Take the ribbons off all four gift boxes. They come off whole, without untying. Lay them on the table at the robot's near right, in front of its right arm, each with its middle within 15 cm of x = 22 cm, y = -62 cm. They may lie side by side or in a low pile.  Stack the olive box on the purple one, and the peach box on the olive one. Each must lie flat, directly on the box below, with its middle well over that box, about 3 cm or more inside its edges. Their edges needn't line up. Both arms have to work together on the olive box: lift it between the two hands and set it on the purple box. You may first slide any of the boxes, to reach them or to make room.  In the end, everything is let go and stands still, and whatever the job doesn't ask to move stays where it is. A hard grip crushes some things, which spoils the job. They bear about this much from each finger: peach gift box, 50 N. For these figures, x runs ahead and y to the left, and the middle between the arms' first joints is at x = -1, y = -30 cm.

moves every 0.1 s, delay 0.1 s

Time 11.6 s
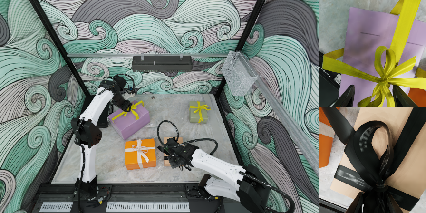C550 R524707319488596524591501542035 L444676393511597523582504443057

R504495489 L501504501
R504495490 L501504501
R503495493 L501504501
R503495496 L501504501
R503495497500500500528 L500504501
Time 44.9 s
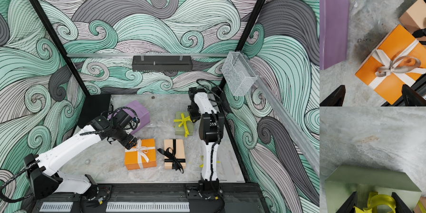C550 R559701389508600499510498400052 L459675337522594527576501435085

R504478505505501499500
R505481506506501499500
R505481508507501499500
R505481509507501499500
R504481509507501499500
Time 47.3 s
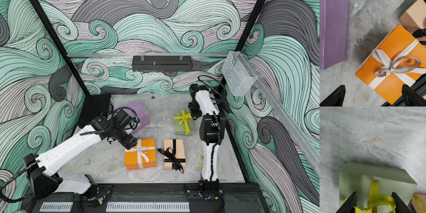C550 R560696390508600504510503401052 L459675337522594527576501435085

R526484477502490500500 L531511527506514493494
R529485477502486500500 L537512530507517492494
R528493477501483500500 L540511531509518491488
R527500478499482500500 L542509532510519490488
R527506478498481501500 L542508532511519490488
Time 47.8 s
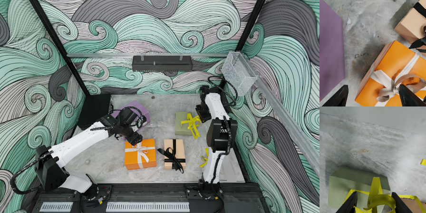C550 R572690378508600505523503403052 L470681347533590528564501423071

R526507479498481501500 L542508532511520490488
R524513481499481501500 L543507532512520489489
R521518483500480501500 L543506533513520489494
R517526487501479501500 L544503534514520489500
R514532492502478501500 L545501534515520489500
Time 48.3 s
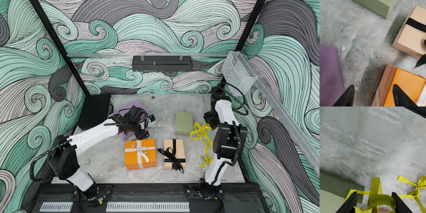C550 R584695366508600502542499409052 L482688357545585528546505411057

R509536500503476501500 L546498536517520488500
R505538505504474501500 L547495536518520487500
R502539510505472501500 L547494537518520487500
R500540513505472501500 L547494537519520488500
R500535515505475501500 L546495536519520488500
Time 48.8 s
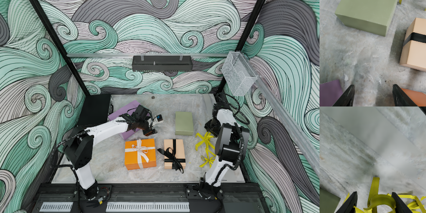C550 R587710361507600503566498425052 L496694369558576529527516405057

R499533514505479501500 L545496534519520488500
R499530513503486501500 L545497534520520489500
R497530509501491502500 L545497534520520489500
R497523508500495502534 L545496533521520489500
R497517506500497503534 L544497532521520489500
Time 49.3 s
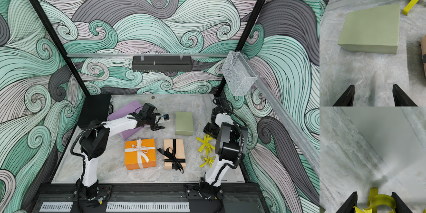C550 R588718364508599508578499438065 L510699381570565528508532406057

R496513505500498503520 L543497532521519489500
R496512504499499503500 L542498531522519490500
R495502503500493504500 L531496521516515492500
R495492502501487506500 L519493511511510493500
R495487503503481506494 L511490504507507495500
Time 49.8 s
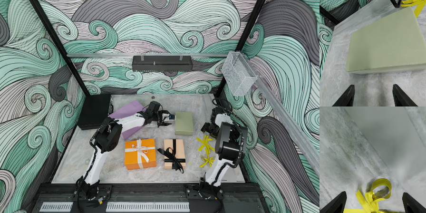C550 R588718365506599510581501442085 L521702390579555526495549413057

R495482504505476506494 L509489504505505495500
R493477508508473505488 L507491503504504496500
R492476510509472505488 L507491504503503496500
R491477512510471505488 L506493504502502496500
R491478513510471504488 L504498502
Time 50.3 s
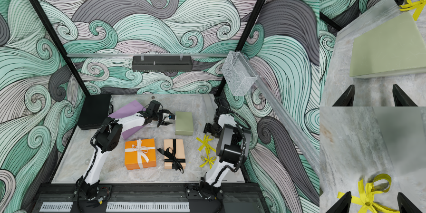C550 R587714364497599515594507468066 L523698391582551526494553415057

R490479514511471504489 L502503500
R489478515512471503494 L500505499
R489479516512471502500 L500504499
R488480517513471502500
R488481518513471502500
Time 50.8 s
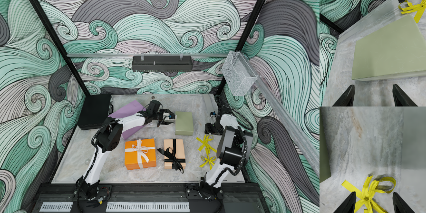C550 R585710367489597521599511501056 L524699392583550525494553416057

R487482519514471502500
R487482520515471501500
R487482521516472501500
R487483522517472500500
R486483523518472500500
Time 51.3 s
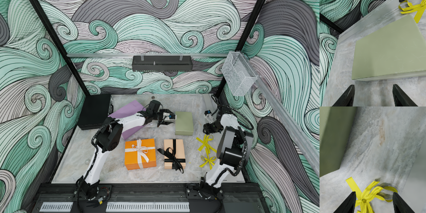C550 R582708370481595526593509535056 L524699392583550525494553416057

R486484523518472499500
R485485522518472499500
R485486521518472499500
R484487520518472500500
R483488520518472499500
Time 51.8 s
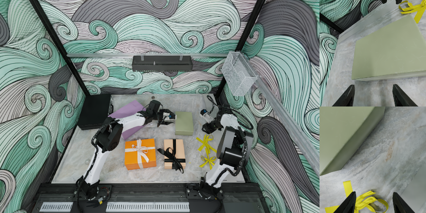C550 R579706376475590534578498562056 L524699392583550525494553415057

R483489519518472499500
R482491518518472499500
R481492517517472499500
R480494517517473499500
R479496516517473499500
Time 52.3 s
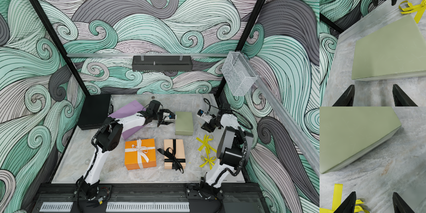C550 R576702381468585542555481581056 L524699392583550525494553415057

R479497516517473499500
R479499515517473499500
R482502511512479500500
R482503510511481501500
R482503509510482501500
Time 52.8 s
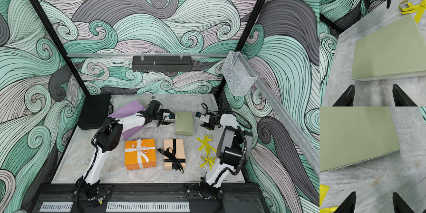C550 R573700385462579547531463587056 L524699392583550525494553415057

R482503509510482501500
R481503509510482501500
R481502509511481500500
R482502509511482500500
R484502507508486502500
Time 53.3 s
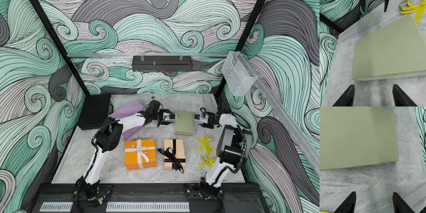C550 R570700388457576549512451586056 L523699391583550525494553415057

R486503505504491503500
R488504503502494504500
R488503502501496505500
R489504502500496505500
R489504502500496505500
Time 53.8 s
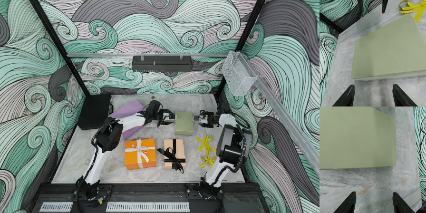C550 R569700389455574550507447585056 L523699392583550526494553415057

R490504501499497505500
R494501501500498503500
R497498501
R500498501
hold
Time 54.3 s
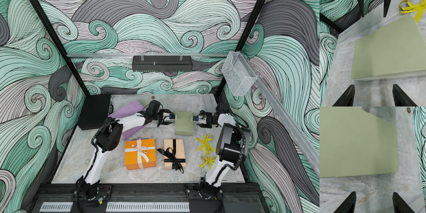C550 R567701389451572548507448585056 L523699392583550526494553415057

hold
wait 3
R499512502495499503500 L502513500495498504500
R497525503490497506500 L504526500491496508500
R495534502486496509500 L506535501487494511500
R492535498484495510500 L508537501485493513500
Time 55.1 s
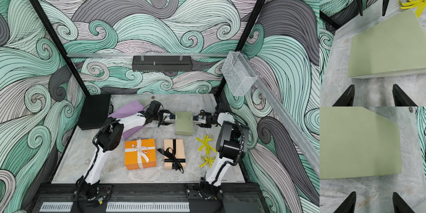C550 R566707391447573542507454588056 L523705392579556525494547412057

R488524496489497507500 L511529498489495510500
R485514497494498505500 L514519497493496506500
R482504497497499503500 L514509497496498503500
R481503497498499502500 L515502500
R484503496497501502500 L514497502
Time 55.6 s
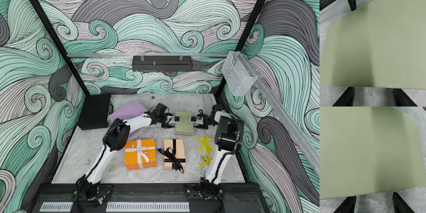C550 R561714391442573535505461592056 L528714391572566522494537408057

R487503495497501502500 L513496501
R488499494497501502500 L513493500
R489496493497500502500 L513490499
R490489493497500502500 L513482498502501497500
R490481493497500501500 L513474497502502497500
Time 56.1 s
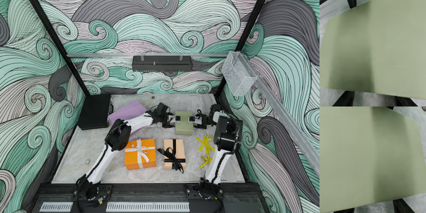C550 R561714392442573536507460592056 L528714392570568522495536407057

R491468493497500501500 L514461498502502496500
R491456494 L514449498502502496500
R493459496 L515452499504502494500
R492471495 L515462498504502494500
R491484492497499502500 L513472495503503495500
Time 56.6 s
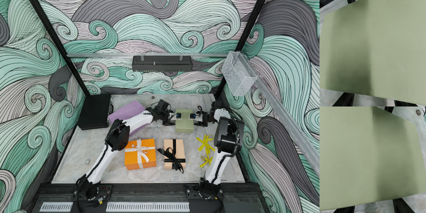C550 R561706392443574536507461592056 L528709393569569523495535406057

R491490493497499503500 L514472495503503494500
R492489495 L514470497504503494500
R493489497 L515469498504503493500
R493489498 L514470498504503493500
R494490498 L514472499504503493500
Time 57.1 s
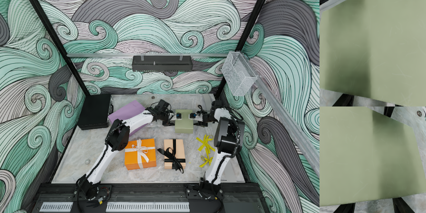C550 R560705391442574534507463593056 L528708392568570522495534406057

R494494497 L513476498504503494500
R494497497 L512478497504503494500
R493500497 L511481497503503495500
R494501497 L511482497503502495500
R494501497 L510483497503502495500
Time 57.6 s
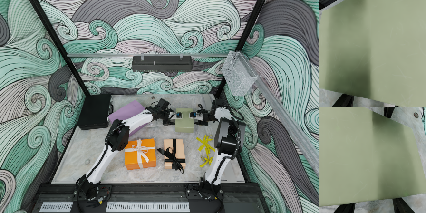C550 R560703391443574535507462592056 L528706392569569522495535406057

R494501497 L510483497503502495500
R494501497 L510483497503502495500
R494501497 L510483497503502495500
R494501497 L510484497503502495500
R494501497 L510484497503502495500
R494502497 L511484497503502495500
R494502497 L511484497503502495500
R494502497 L511484497503502495500
R494502497 L511485497503502495500
R494502497 L510484497503502495500
R494502497 L511485497503502495500
R494502497 L511485497503502495500
R493502497 L511485497503502495500
R484490497 L499476497503502495500
R474479498 L487467498503502495500
R461470499499498502500 L474459498503502495500
R454465501499498502500 L467456501503502495500
R451468499498498502500 L464461499502502495500
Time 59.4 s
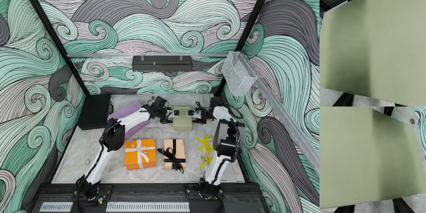C550 R554695392443574536506460592056 L522698392568569525497537407057

R451474497496499502500 L464468497500503495500
R451479495495499502500 L465473495499503496500
R451479496495499502500 L465474496499503496500
R452480497495498502500 L466476496499503496500
R452481497495498502500 L466477496500503496500
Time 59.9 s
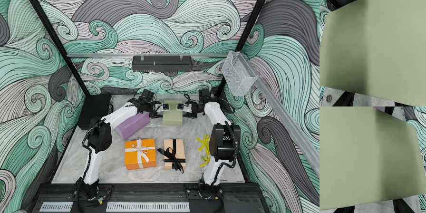C550 R535681394442573536505459591056 L503683394568568528500538407057

R463489496496498502500 L478486495499504496500
R462493496496498502500 L477490495499504496500
R459495496496498502500 L475493495498504496500
R464496497497497502500 L480498495498504496500
R459496499499496502500 L475497497498503496500
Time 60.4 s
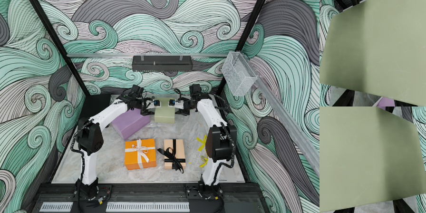C550 R523674393442574534505462592056 L490676393568567528501538408057

R456498500498496502500 L472498497499503497500
R449501501498496502500 L465501497498503497500
R444503503498496502500 L461501497498502497500
R445510505498496502500 L461504496497503497500
R447514506498496501500 L462506495497503497500
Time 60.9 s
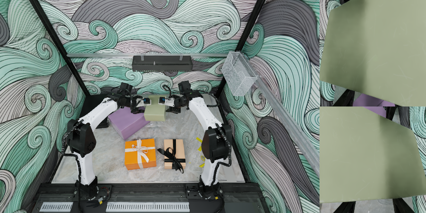C550 R507669392441574533504462592056 L475673394568567531502540408057

R447516507498497501500 L462506495497504496500
R446515508499497500500 L462507494497504496500
R446514508500497500500 L462506493497504496500
R446514509501496500500 L462507491496504496500
R447514508500496500500 L463508489495504495500
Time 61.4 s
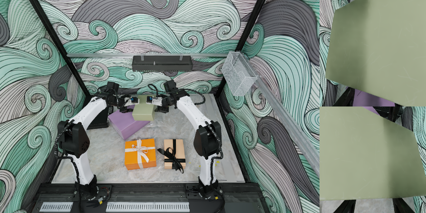C550 R491669393440574531503463593056 L459672396567567533504541409057

R446515508500496500500 L463510488495504495500
R446516507500497500500 L463511487494504495500
R447516506 L463512486493504495500
R450518506 L466513485492505495500
R452519508501497499500 L469514485492505494500
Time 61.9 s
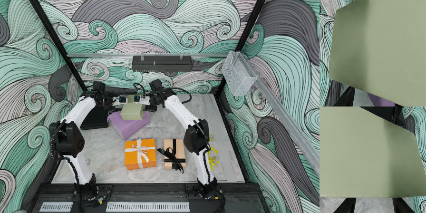C550 R473669393439574529501464593056 L441672397566566536505544410057

R462526509 L478519486492505494500
R471532509 L487525487491505493500
R481536508 L497531486490505493500
R484536510 L502536486489504492500
R485535511503498500500 L503539486487503492500
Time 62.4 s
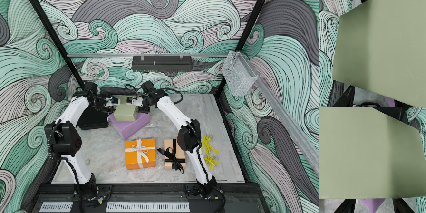C550 R465674392440576526500467594056 L432673397566566537502547412057

R485530511505498501500 L503537487488502493500
R485523512506498502500 L501532489489502493500
R486516512507498503500 L500531488488502493500
R489506513509497504500 L496528488488501493500
R492503513509497504500 L492529487487501494500
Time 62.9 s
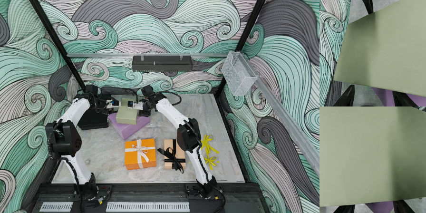C550 R465682392442578524500470595056 L432675397567565537501548412057

R500501512508497504500 L486529486486501494500
R507498512508497504500 L480531486486501495500
R513489509508500503500 L474526484484498496500
R519479509507504503500 L473521481483496498500
R526477506505510501512 L474509480481493501520
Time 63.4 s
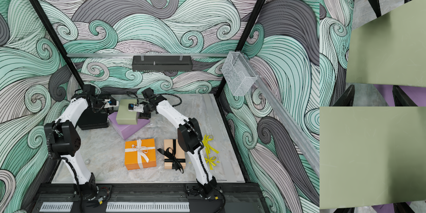C550 R466684388440578519497474596056 L430672397571560537501551414057

R531481501502516500512 L476499480479492504520
R528491504501515499507 L479502481480493504511
R529500505499518498500 L483502477478493506500
R529506504499519496500 L487508471474492507500
R530509503498520496500 L488508470474492508500
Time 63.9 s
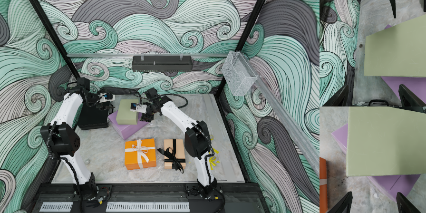C550 R472680379441579519507482598067 L428657396569561539503551414076

R531504500499521496500 L496514464474494509500
R533501497498523496500 L501523456472496510500
R536502492497525495500 L505532451472497511500
R538504490497527495500 L506533450475498512500
R539507489496527494500 L504537450477498513500
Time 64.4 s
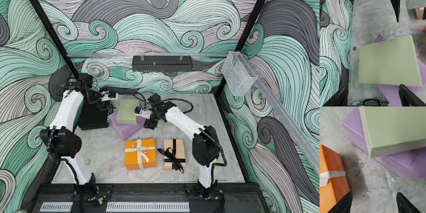C550 R481681367448583519526495596067 L437651386566568532498545411076

R539508489496528494500 L503543451477498514500
R538508490497528494500 L502547454477498515500
R539509489497527493500 L502548457477499515500
R539509489497527493500 L501547459479499516500
R539509489498527493500 L501545459480500517500
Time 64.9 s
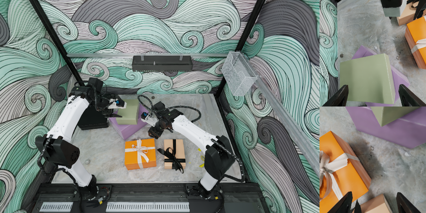C550 R492682352457588518549506587067 L449655371562576522487537408076

R539510488498527492500 L500544458481501518500
R539511487499526492500 L500543459481502518500
R538510487500526492500 L499543459481502519500
R539511487500525492500 L498544459481502520500
R538510487501525491500 L497544458482503521500
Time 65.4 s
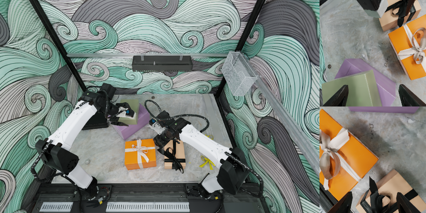C550 R502684339465592518567511574067 L460658360557581513475532409076

R538511487501524491500 L495544457483503522500
R538511486502524491500 L495543458485504523500
R539511486503523491500 L494542459486505524500
R538511486504522490500 L493541461488505524500
R537510486504521490500 L492542462489505525500
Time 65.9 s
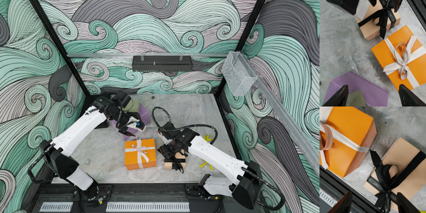C550 R514686323475595517582512556067 L473663344550587502457527414076

R529509497505517491500 L482539473490501523500
R528509500506516492500 L481537477491501522500
R526508502507514492500 L479537480492500522500
R526509500507512492500 L480536479492501522500
R521506506508510493500 L478535482492500521500
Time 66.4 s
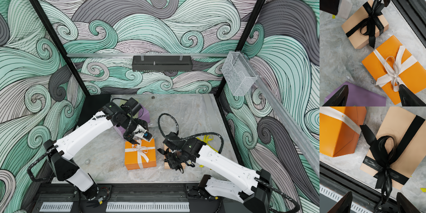C550 R521688313481597516589510545067 L480666335543590498446524419076

R515505513508509493500 L475534487493499521500
R510505518508507494500 L474535489493498521500
R508505520509506494500 L475535490493499521500
R507504521509505495500 L475535490493499521500
R507504521509505495500 L474535492493498521500
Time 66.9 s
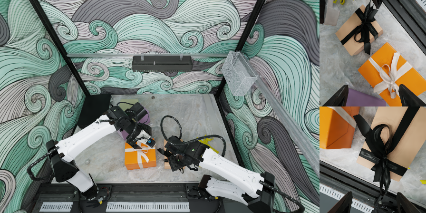C550 R524688311484597517591508541067 L483667330541591497441523422076

R506504519508504495500 L474535494493498521500
R504502516507503496500 L474535494493498521500
R503500512506502498500 L474536495493498521500
R502499508504501499500 L472536498493497521500
R501499504 L471535500493496521500
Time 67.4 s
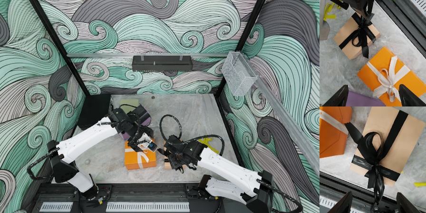C550 R525689315489597523592502538067 L485667327539592496439523425076

L470535502493495521500
L470535502493496520500
L470535502493496520500
L470535502493496520500
L473532499493497518500
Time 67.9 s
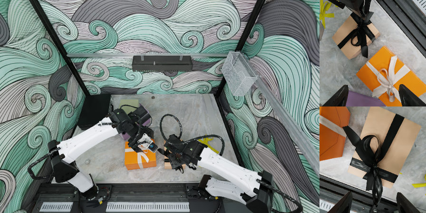C550 R525689316489596525592501538067 L484670327535594496438520424076

L476522498494497514500
L483510497496499509500
L489502496498500505500
L495500496
L498499498
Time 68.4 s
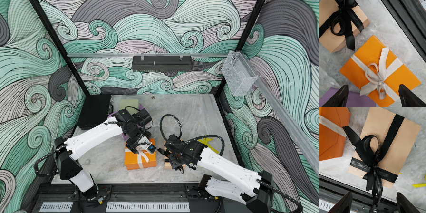C550 R525689316489596525592501538067 L478676327522597493439508421076

hold
L502499500
L503498500
L503498501
L502498501
L503498501
L503498501
L502498500
